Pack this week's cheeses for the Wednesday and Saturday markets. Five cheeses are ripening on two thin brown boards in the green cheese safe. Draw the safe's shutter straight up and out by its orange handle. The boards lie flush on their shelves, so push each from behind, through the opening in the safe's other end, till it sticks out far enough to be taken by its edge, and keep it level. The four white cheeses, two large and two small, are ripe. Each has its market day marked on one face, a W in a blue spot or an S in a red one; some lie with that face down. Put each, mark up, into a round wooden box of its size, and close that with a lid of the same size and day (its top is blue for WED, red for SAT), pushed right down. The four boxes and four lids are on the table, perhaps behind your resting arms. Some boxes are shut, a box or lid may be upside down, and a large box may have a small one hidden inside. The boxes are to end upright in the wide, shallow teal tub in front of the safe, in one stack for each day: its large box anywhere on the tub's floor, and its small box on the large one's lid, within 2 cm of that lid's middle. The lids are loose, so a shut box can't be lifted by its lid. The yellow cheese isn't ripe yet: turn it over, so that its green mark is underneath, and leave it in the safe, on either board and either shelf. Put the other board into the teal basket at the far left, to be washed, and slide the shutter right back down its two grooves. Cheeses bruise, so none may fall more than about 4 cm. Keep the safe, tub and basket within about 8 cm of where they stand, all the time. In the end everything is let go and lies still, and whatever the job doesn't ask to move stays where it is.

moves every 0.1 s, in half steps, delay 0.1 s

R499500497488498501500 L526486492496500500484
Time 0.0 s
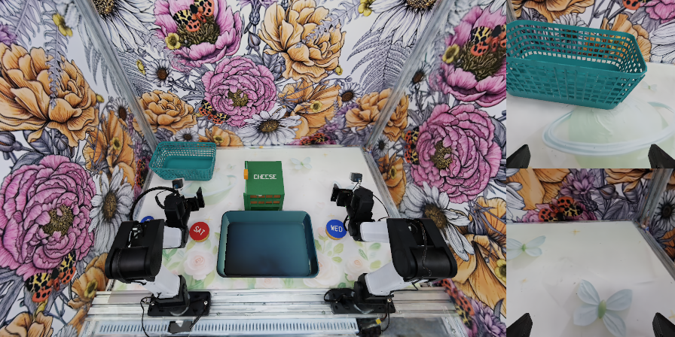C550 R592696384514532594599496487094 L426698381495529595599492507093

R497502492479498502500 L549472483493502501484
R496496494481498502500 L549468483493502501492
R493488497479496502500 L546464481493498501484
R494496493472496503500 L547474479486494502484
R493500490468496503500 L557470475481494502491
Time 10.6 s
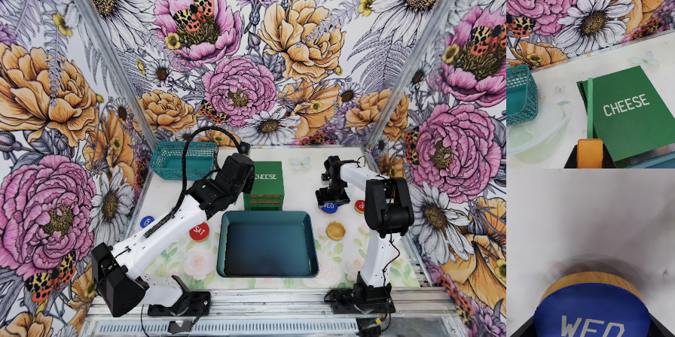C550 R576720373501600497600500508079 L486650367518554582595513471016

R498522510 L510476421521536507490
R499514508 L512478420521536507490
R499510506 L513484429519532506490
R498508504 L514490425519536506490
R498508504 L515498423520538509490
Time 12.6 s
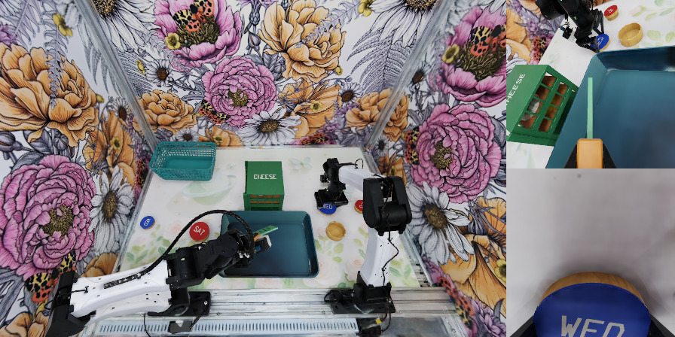C550 R576724374500600499600500510079 L498676320566547559532553421016

L535524452517534497490
L532526453517534497490
L532518459515530496490
L529520460513528495490
L526516466512526497490
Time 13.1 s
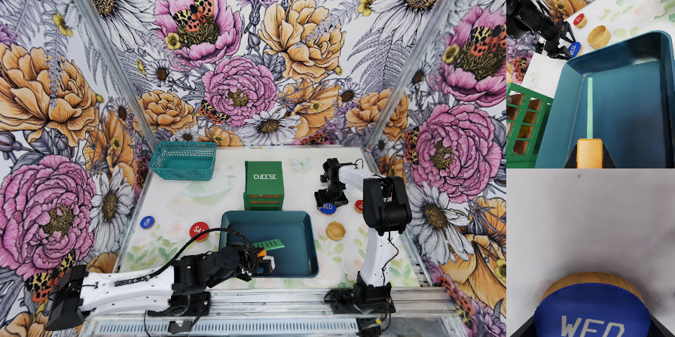C550 R576724374500600499600500510079 L502685312573547549515559421016

L521504474510520493490
L519498478508516493490
L517498477506514492490
L516502479505514494490
L514506480505512494490
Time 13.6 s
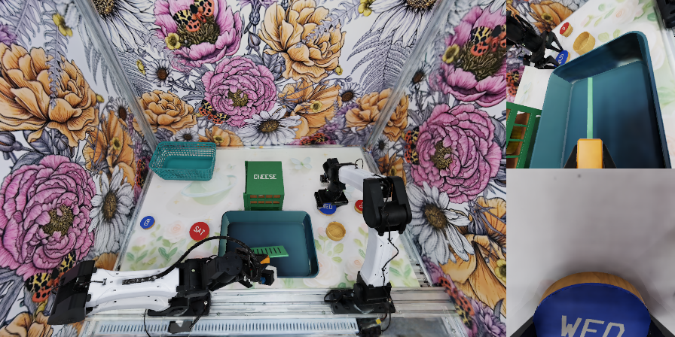C550 R576724374500600499600500510079 L505689308577548543504563422016

L513504482505512494490
L512502479505512494490
L513500482505512494490
L509496484504510491490
L508494488503508493490
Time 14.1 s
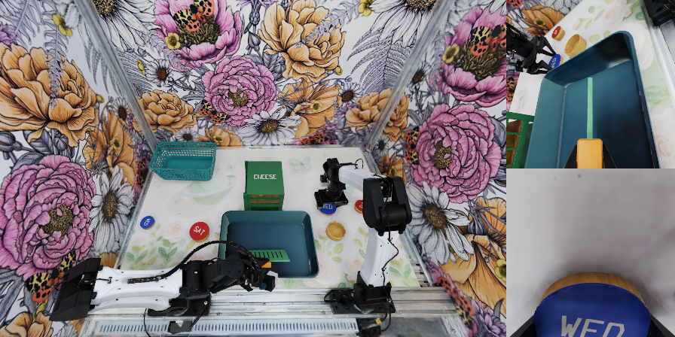C550 R576724374500600499600500510079 L506692306578548540499564424016

L507492490501506492490
L507490490501506492490
L506490492502506490490
L506490492502504490490
L506490492501504492490
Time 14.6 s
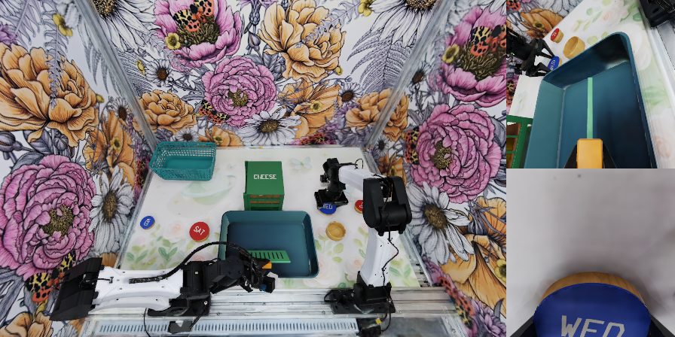C550 R576724374500600499600500510079 L506693305579548539498565424016

L504488495501502494490
L503490499
L500494500
hold
hold
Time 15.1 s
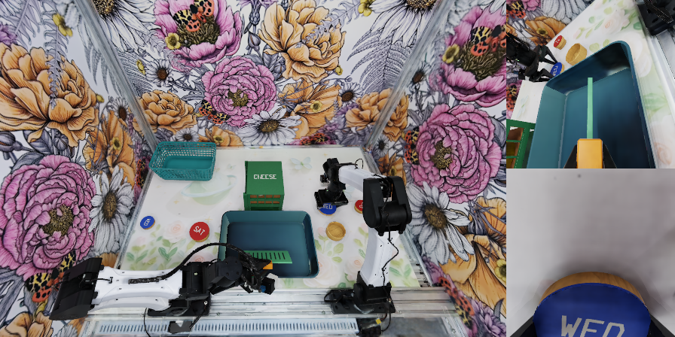C550 R576724374500600499600500510079 L507691304581545538499566424016

L498504499
L498504499
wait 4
R500500500500502500515 L499518487
R500498500500502500515 L502534472
R500498500500500500511 L504546467
L504544476
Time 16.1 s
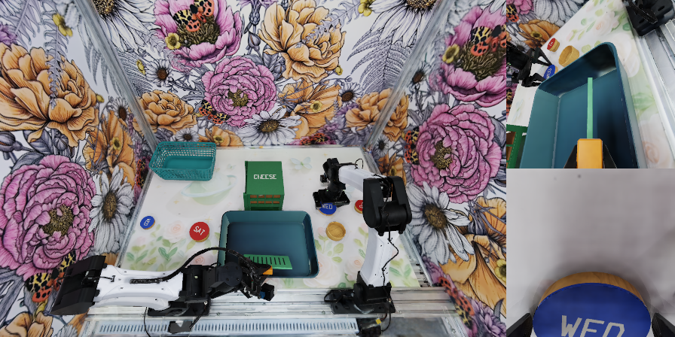C550 R576724374500600499600500510093 L507695300582546535495566425016

R501486498 L506528492499490493490
R501472498 L505514502500488489490
R498444499 L506512505498490490490
R496420498 L503520503499494493490
R490422498507508508500 L503514503498496495490
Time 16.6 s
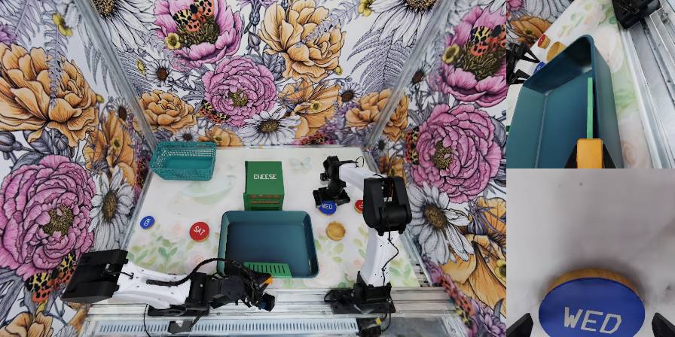C550 R576721375500600498600500510093 L507702297581546536496566425016

R485432495514518517500 L502510501
R478448495521526527500 L501504498
R471462496525530533500 L501504498
R470472504528534539500 L501506498
R465474515531534543500 L500506500
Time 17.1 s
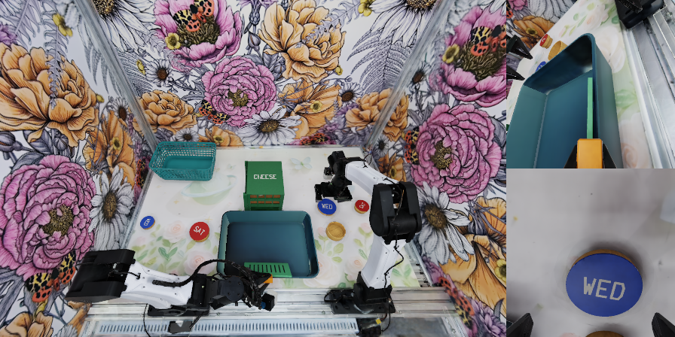C550 R573712374491599507600509499093 L508703297582544537498567425016

R461470524534532546487 L500506500
R458466529536530547487 L500504500
R455464530535528549479 L498504499
R455460532534528551486
R454458534532524554479
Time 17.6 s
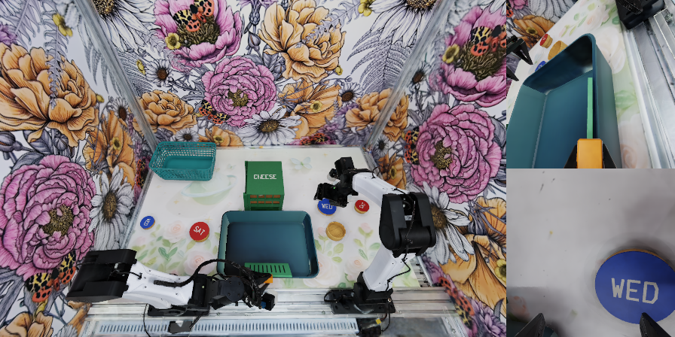C550 R567711374471593524593533483071 L508703297582544537499566425016

R454456534534522555485
R454454534533518557479
R454448534533516559486
R453444536532512561479
R452440533534508561485
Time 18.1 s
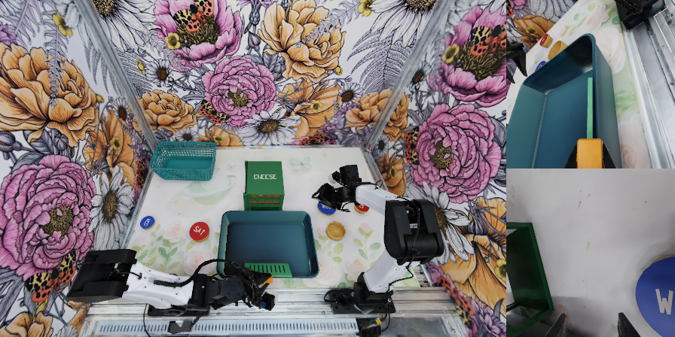C550 R561710377450578539575561475036 L508703297582544537499566425016

R451438530532504561492
R449434530532500561500
R448432531531494562500
R450438528529490562500
R451448522523484561500
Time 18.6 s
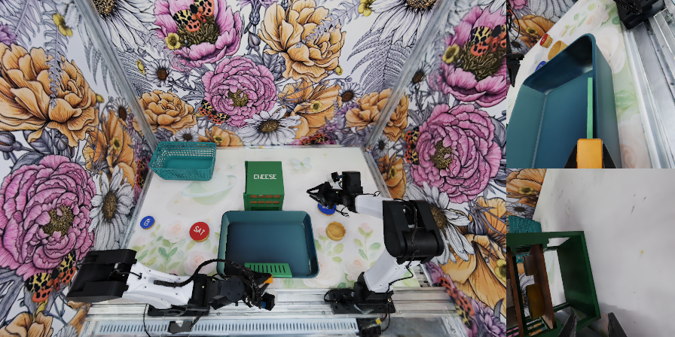C550 R553705380432555549552583479025 L508703297582544537499566425016

R450446514521480560500
R448438514523472556500
R448436509524468553500
R462440502522474539500
R465436504523472532500
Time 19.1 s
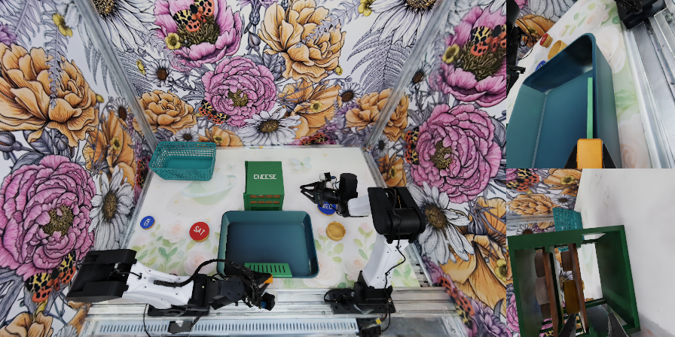C550 R545703385414525544520597484025 L508704297582544537499566425016

R464432501523472526500
R464442501522472523500
R468456494518474519500
R476464489514480513500
R480466491515480511500
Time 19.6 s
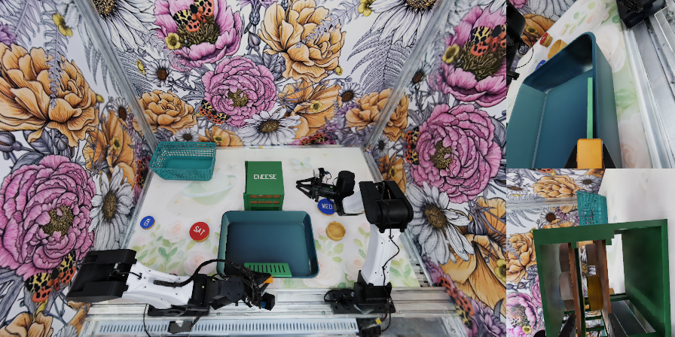C550 R540698387407509534506599490025 L508704297581544538499566425016

R480466491515480511500
R476472494513478510500
R476476489511480509500
R482476487513484506500
R488478488512488503500
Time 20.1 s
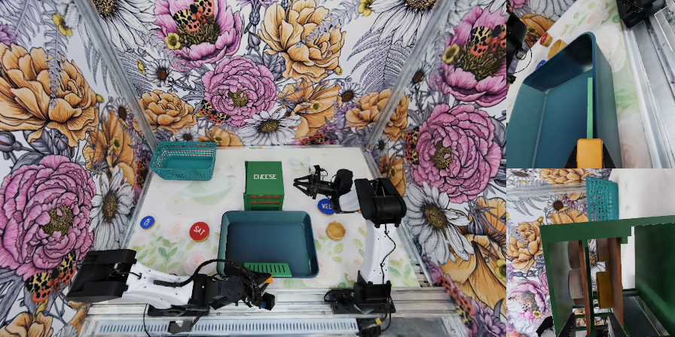C550 R537695388404503526501600492025 L508704297581544538499566425016

R492480488513492501500
R493484490513494501500
R495486491511494500500
R495486491511496500500
R494488493508496501500
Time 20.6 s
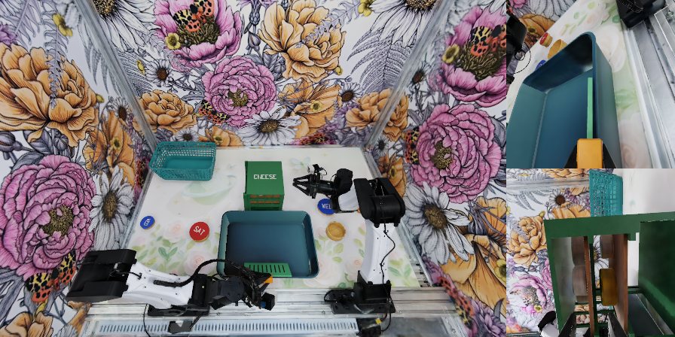C550 R536694387403502524500600493025 L508704297581544538499566425016

R496490494508498501500
R497494497
hold
hold
R500504500
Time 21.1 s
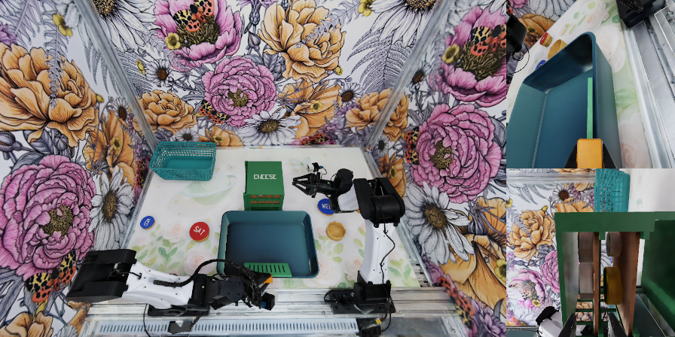C550 R535692387402500522500600499025 L508704297581544538499566425016

R500506500
R500506500
R500506500
R500506500
R502504501
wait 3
R479504497498496499500 L500500500499500502527
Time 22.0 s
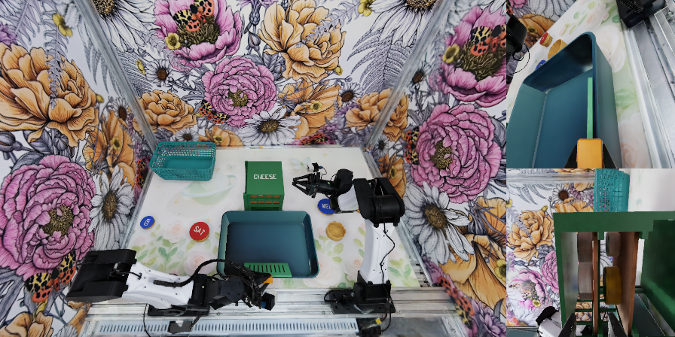C550 R535692387402500522500600498025 L508704297581544538499566425016

R456506495500494500500 L500500500499500502527
R434508494501490498500 L502498501500498500519
R429506501503490499500 L505490502
R440496510507492499500 L497474497501496494500
R453490516507494499500 L487462490501496494500
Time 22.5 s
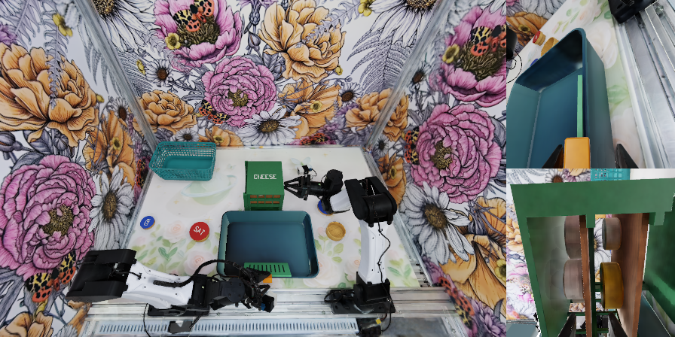C550 R525694383401501513500600496025 L507705296581547536495565424041

R475492517 L478444475501496494500
R489494515 L476438465501492498500
R499498513 L471446482488486501500
R501498513504504500500 L462456507478476505500
R501496513504504500500 L456474539467468505500
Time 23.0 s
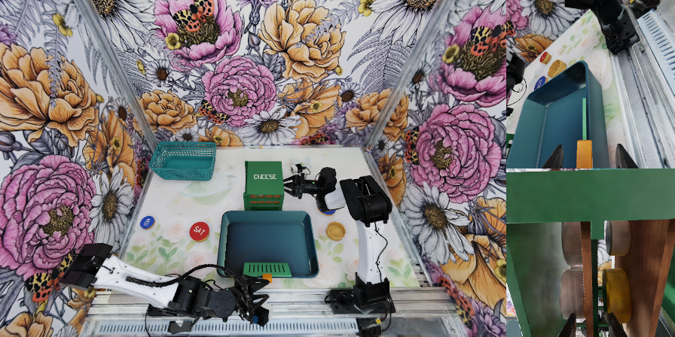C550 R520694384401501510501600497025 L505693287585542531497563423041

R501494513504504500500 L457484551461466504500
R501494512504504500500 L459492556455468502500
R501494507 L463490547451474497500
R501496503 L468484541450478490500
L472478533449480486500
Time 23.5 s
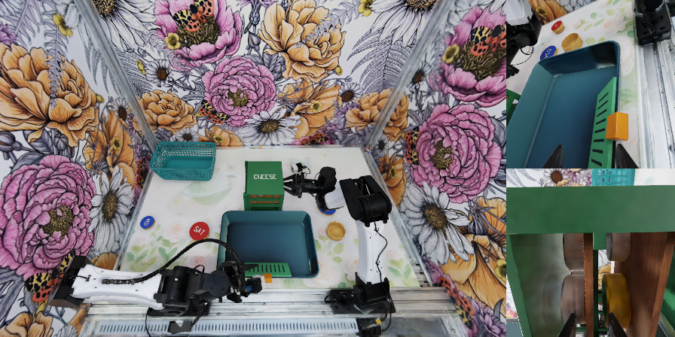C550 R520694385401501512501600498025 L497688298579549538516543411041

L475476530449482481500
L476472529451484478500
L478472529452486476500
L481466527453486472500
L484462526455488469500
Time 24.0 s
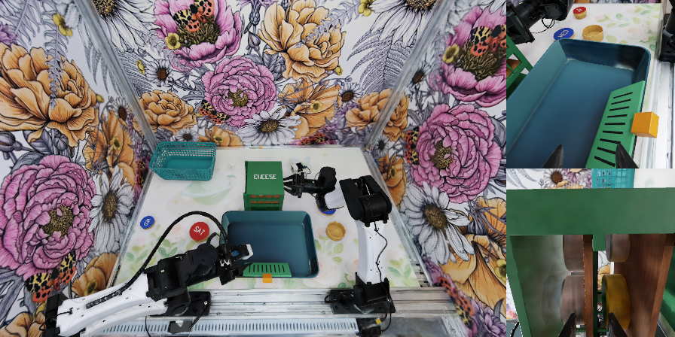C550 R520694386401501512501600498025 L490684309578550538537513408041

L484458526457490465500
L485456528458490461500
L487456529461492460500
L491458529464492457500
L493456534467492456500
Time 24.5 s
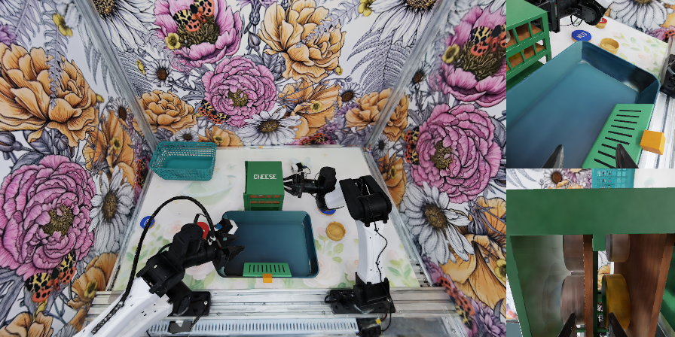C550 R520694386401501512501600498025 L483681318580545539551480416041

L494456541471492452500
L493462549474490451500
L492472556473490453500
L492480560470490455500
L493482569472490456500
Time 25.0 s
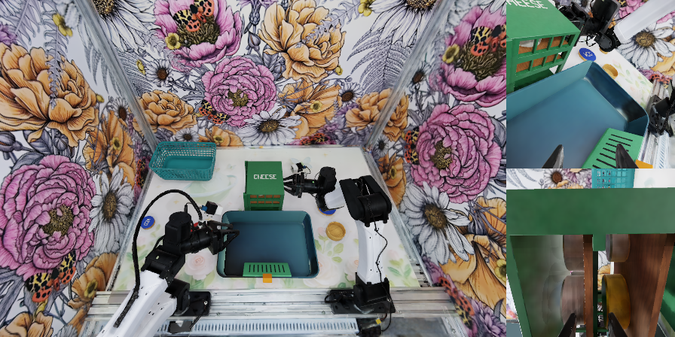C550 R520694386401501512501600498025 L479678327585534541553453430041

L493484574474490455500
L493490578474490455500
L493490583476490456500
L492488584480490456500
L492486586482488457500
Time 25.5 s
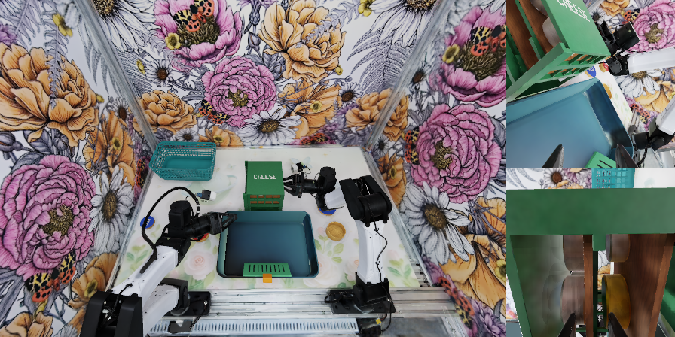C550 R520694386401501512501600498025 L477684344587525542543421457041

L491484588482488457500
L488484589482490457500
L491470568494492469500
L489464572497494468500
L489466572494494469500
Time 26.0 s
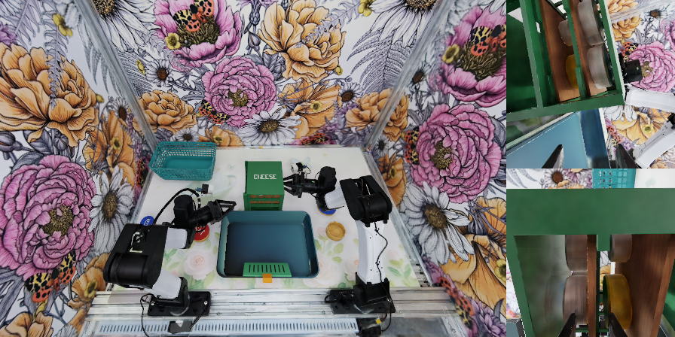C550 R520693386401501512501600499025 L476691358588517545528406480041

L488480565495494473500
L488488556491496476500
L488484550493496477500
L489490554492496479500
L487494547491496481500
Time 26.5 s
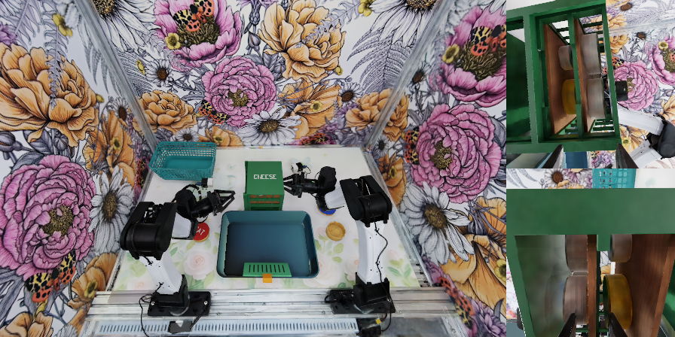C550 R520693386401501512501600499025 L475690370588506547512401491041

L490492533495498487500
L490492526497498488500
L489492524498498490500
L491498525498498490500
L488500525497498492500
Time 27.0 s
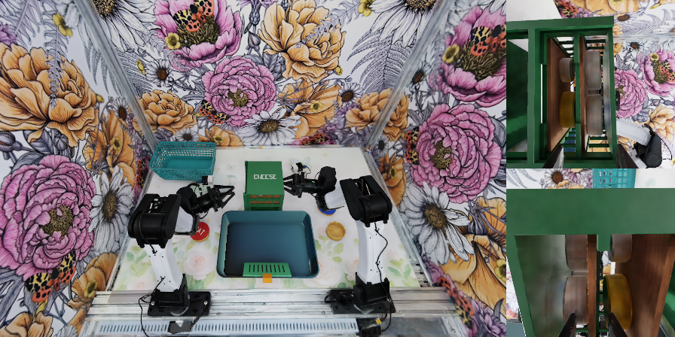C550 R520693386401501512501600499025 L474690375588503548505400497041

L488500525497498492500
L488502525497498492500
L491502520499498493500
L492500514
L491498509
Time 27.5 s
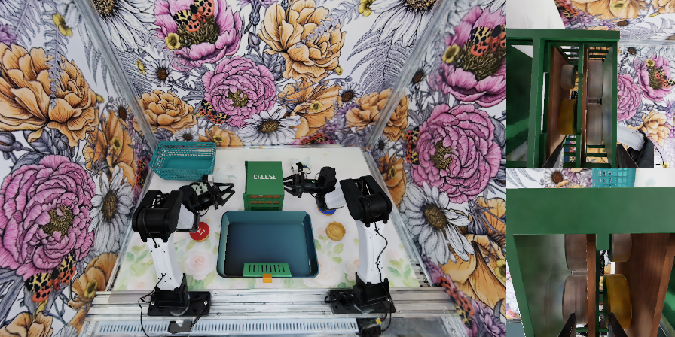C550 R520693385401501512501600498025 L474691379588501548500400502041

L491496509
L491498509
L491498509
L493500506
L495500502
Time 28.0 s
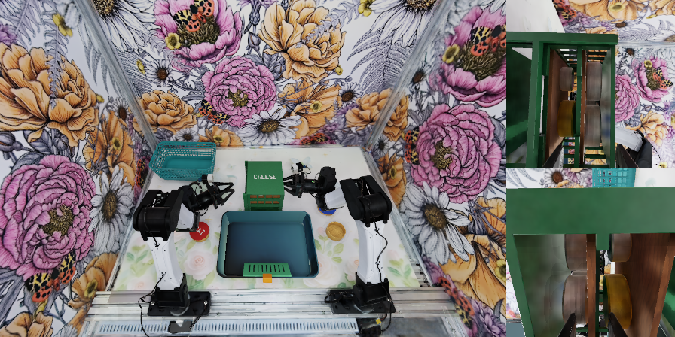C550 R520693385401501512501600498025 L473691380588500548499400501041

hold
hold
hold
hold
R500500500500500500475
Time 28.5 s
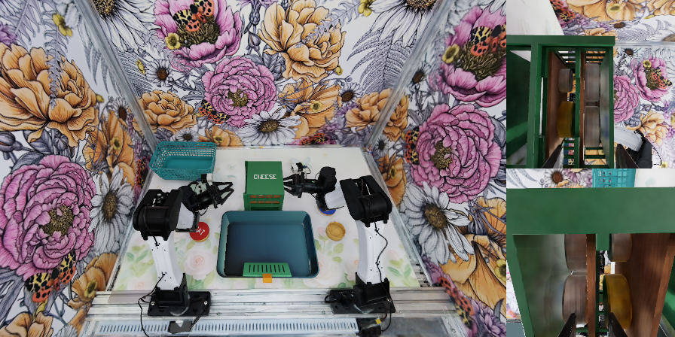C550 R520693385401501512501600498025 L473691380588499548499400500041

R500500500500500500475
R500500500500500500492
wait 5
R489502500
R480502500
R471502500
R467502500
